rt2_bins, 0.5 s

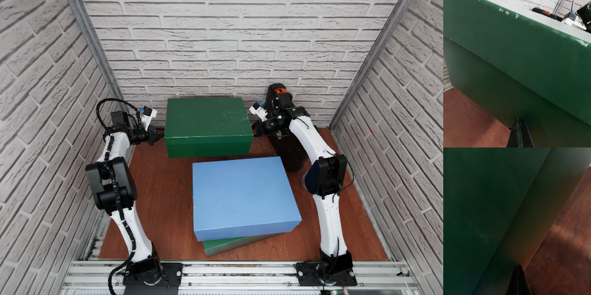R 512 -50 206, 15 79 -59, 54 -57 -63, 0. L 506 306 223, 50 -81 -30, -75 -58 31, 0. Camera -121 73 883, 63 -1 -78, 0 -100 1

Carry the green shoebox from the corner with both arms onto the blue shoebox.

0 124 120 157 138 131 124 255 124 123 156 129 128 130 255
